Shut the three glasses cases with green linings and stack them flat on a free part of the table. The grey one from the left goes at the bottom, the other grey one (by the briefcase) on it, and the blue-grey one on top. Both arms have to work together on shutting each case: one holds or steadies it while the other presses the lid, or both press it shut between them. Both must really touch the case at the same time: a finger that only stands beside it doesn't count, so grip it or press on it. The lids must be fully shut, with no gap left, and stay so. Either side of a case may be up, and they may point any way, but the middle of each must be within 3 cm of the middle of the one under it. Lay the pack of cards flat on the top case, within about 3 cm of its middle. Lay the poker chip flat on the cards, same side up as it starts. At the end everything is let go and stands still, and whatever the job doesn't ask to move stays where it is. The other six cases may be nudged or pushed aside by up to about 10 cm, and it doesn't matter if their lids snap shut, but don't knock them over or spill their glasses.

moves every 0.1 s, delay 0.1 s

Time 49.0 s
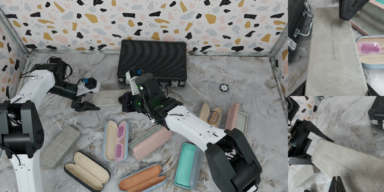C560 R482701360433563539574554540000 L457710367581558495494499400067

R567493454497484486500 L500502499
R569490452497482489500 L500501498499500500490
R569495449496481493500 L498495501501498500490
R568501446494481496500 L495489504503495500490
R567503443494481500500 L483483493505488500490
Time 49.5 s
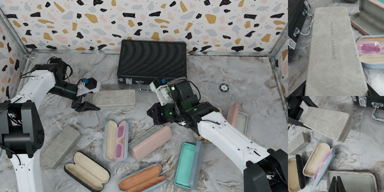C560 R511697344435571527573547549000 L457712367582558495497497400067

R565501442495481504500 L471475483508481501490
R563498441497482509500 L455471463508473501490
R562496440499483513500 L446470456510469502490
R561497441501486516500 L444481448508468502490
R559496442503489518500 L445491445506468503490
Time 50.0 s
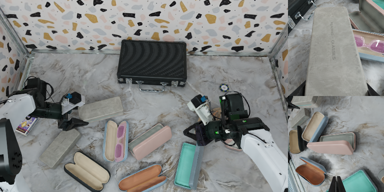C560 R539697327428567521565552555000 L441708346579558519527494404067

R549497454503494516500 L448497443505469503490
R538496465502498515500 L449499441505470503490
R518494477501498512500 L447499445506470505490
R503495484499497510500 L446500448506470506490
R494497488497496508500 L453506464506474507490
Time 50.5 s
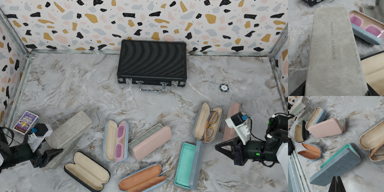C560 R557697317423558526560554558000 L415710321558558557572496431067

R492497490496498507500 L461512479506478507490
R492497491495498507500 L484520495505489506490
R492497492495499507500 L499523504504496505490
R493497493495499506500 L504520506503500504490
R493497493495499506500 L503517505502501503490
